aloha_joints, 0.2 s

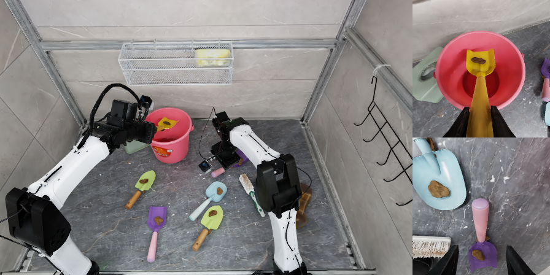R joints 23 123 106 -65 -4 -104, 413 -127 95, 11 12 -99, 80 58 16, 50. L joints -19 97 90 -35 1 1, 455 138 256, 69 -27 -67, -36 -93 0, 24. Camera -129 -64 888, 65 0 -76, -1 -100 -1
[-0.337, 1.697, 1.579, -0.619, 0.017, 0.026, 0.26, 0.394, 2.138, 1.847, -1.134, -0.068, -1.823, 0.56]

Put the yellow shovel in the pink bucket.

[-0.346, 1.952, 1.875, -0.918, -0.003, 0.016, 0.00, 0.394, 2.138, 1.847, -1.134, -0.068, -1.823, 0.56]
